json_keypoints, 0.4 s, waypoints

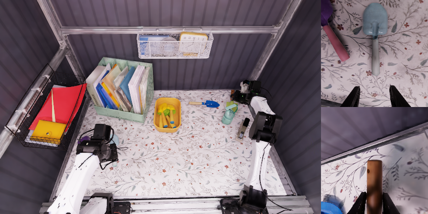R 646 -445 43, 70 18 -69, -14 -91 -38, 23. L 217 310 123, 31 9 -95, 25 -97 -1, 43. Camera -111 66 883, 63 -1 -78, -2 -100 -1
{"right": {"points": [562.1, -467.1, 126.0, 649.4, -425.9, 51.5, 643.5, -464.9, 35.3]}, "left": {"points": [179.3, 299.3, 236.6, 224.6, 279.8, 122.8, 208.9, 340.4, 123.4]}}

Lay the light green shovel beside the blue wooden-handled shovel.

{"right": {"points": [565.5, -461.1, 112.9, 652.2, -403.2, 45.7, 647.4, -460.1, 19.7]}, "left": {"points": [179.1, 299.5, 236.4, 224.6, 279.7, 122.7, 208.8, 340.7, 123.2]}}
